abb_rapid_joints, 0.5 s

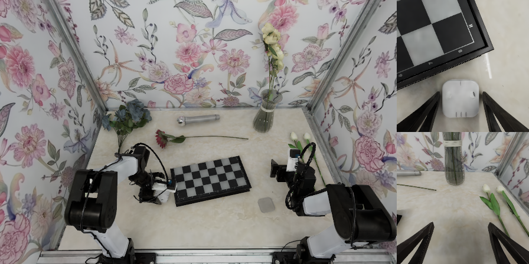R joints -1 90 15 54 0 0, 365 -311 71, 94 -2 -35, -2 -100 1, 95. L joints -6 98 52 -47 25 96, 249 209 19, -8 -42 -91, -98 18 1, 72. Camera -123 48 880, 63 1 -78, 0 -100 -1
T_ROB_R: MoveAbsJ [-1.2,90.4,14.7,54.4,-0.3,-0.4], vmax, fine, tool0;
T_ROB_R: g_MoveTo 94.6;
T_ROB_L: MoveAbsJ [-5.5,97.6,51.7,-46.6,25.1,95.6], vmax, fine, tool0;
T_ROB_L: g_MoveTo 72.4;

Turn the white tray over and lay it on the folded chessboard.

T_ROB_L: MoveAbsJ [-5.7,97.3,50.7,-45.1,24.6,94.5], vmax, fine, tool0;
T_ROB_L: g_MoveTo 55.1;
